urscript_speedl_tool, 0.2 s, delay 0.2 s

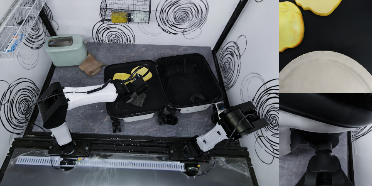R 461 858 393, -1 45 89, 91 -36 19, 42. L -22 771 437, 13 87 48, 94 5 -34, 91. Camera 894, 1 86 51, 100 -2 0

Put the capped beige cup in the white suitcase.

speedl(in_tool([0.000, 0.000, 0.000, 0.00, 0.00, 0.00]), a=5) # right
rq_move(155) # right
speedl(in_tool([-0.006, -0.002, -0.092, -0.01, -0.02, 0.01]), a=5) # left
rq_move(0) # left
